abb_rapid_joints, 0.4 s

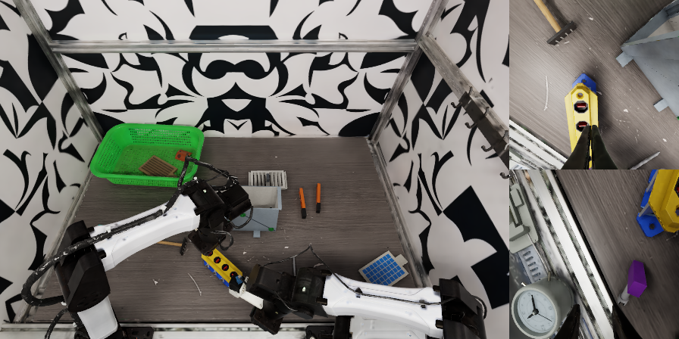R joints 72 62 38 -44 -9 11, 48 -73 85, -4 40 -91, 88 -42 -22, 27. L joints -52 104 90 -75 -9 -98, 225 53 130, 12 11 -99, 72 -70 1, 0. Camera -108 -57 884, 62 -1 -79, -1 -100 1
T_ROB_R: MoveAbsJ [71.6,61.6,38.3,-44.4,-9.0,11.0], vmax, fine, tool0;
T_ROB_R: g_MoveTo 27.2;
T_ROB_L: MoveAbsJ [-52.5,104.2,90.1,-74.6,-9.4,-97.7], vmax, fine, tool0;
T_ROB_L: g_MoveTo 0.0;

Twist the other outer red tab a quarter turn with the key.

T_ROB_R: MoveAbsJ [81.8,57.4,33.9,-45.5,10.2,30.6], vmax, fine, tool0;
T_ROB_R: g_MoveTo 27.9;
